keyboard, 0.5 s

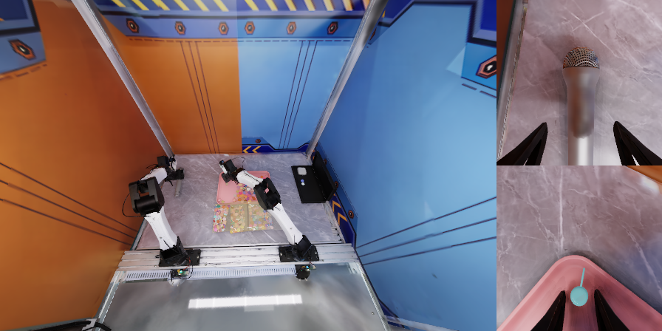R -167 866 637, -43 74 52, 77 0 64, 32. L -504 831 607, -8 86 50, 99 0 16, 72. Camera 892, 0 76 65, 100 0 0

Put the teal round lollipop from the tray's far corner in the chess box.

R> f2 x1 L> d2 f12 s4 k1 x1
